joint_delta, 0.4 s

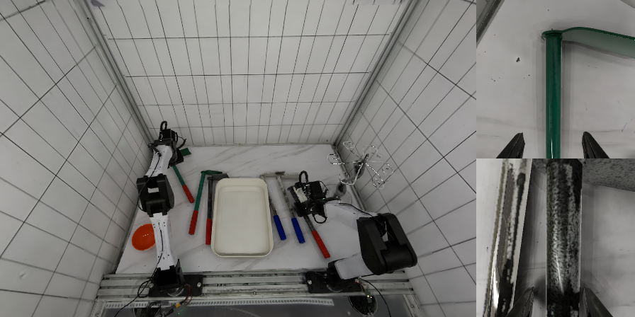R joints 10 87 38 -15 -3 -6, 309 -240 18, 41 13 -90, 29 -96 0, 42. L joints 7 138 128 -59 -10 -22, 547 402 86, 34 21 -92, 52 -85 -1, 50. Camera -106 59 896, 64 -1 -77, -2 -100 -1

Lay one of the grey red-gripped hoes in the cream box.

R502501497504506504499 L500500500501500500499
